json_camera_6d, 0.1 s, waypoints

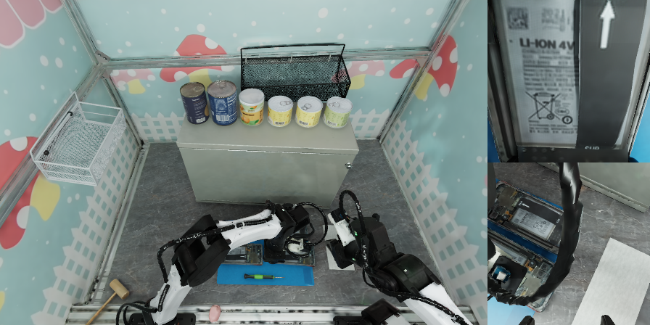R 267 232 758, -24 1 97, 92 -33 23, 40. L 97 309 884, -2 63 78, -7 78 -63, 57. Camera 908, -3 -62 -78
{"right": {"position": [0.267, 0.232, 0.758], "rotation": [-0.323, -0.944, -0.065, 0.916, -0.329, 0.229], "gripper": 0.040}, "left": {"position": [0.097, 0.309, 0.884], "rotation": [0.998, 0.063, -0.030, -0.068, 0.776, -0.627], "gripper": 0.057}}

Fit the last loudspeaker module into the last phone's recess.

{"right": {"position": [0.268, 0.231, 0.758], "rotation": [-0.322, -0.945, -0.061, 0.918, -0.327, 0.226], "gripper": 0.040}, "left": {"position": [0.098, 0.308, 0.884], "rotation": [0.998, 0.055, -0.033, -0.063, 0.775, -0.629], "gripper": 0.052}}
